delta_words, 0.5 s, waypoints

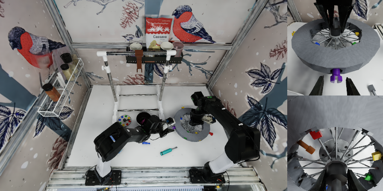R 341 763 395, -1 100 2, -15 1 -99, 32. L 198 784 362, 90 36 23, 24 2 -97, 33. Camera 894, 1 77 63, 100 -1 0

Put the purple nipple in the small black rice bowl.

R right 0 close 32 L right 4 near 1 tipleft 1 open 1
